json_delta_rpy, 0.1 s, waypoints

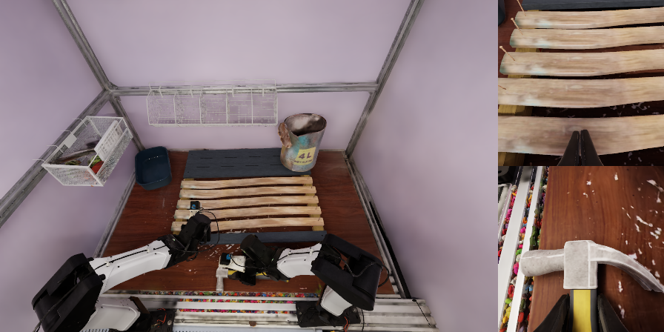R 138 7 17, 0 71 -70, 99 -9 -10, 24. L 309 129 81, 74 -2 -67, -4 -100 -1, 0. Camera -85 -61 878, 65 -2 -76, -5 -100 -2

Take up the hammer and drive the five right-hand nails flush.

{"right": {"position": {"x": -0.5, "y": -10.0, "z": 60.0}, "rotation": {"roll": 0.0, "pitch": 0.1, "yaw": 0.1}, "grip": 0.00}, "left": {"position": {"x": 0.8, "y": 0.7, "z": 0.1}, "rotation": {"roll": -0.4, "pitch": 0.3, "yaw": 0.8}}}
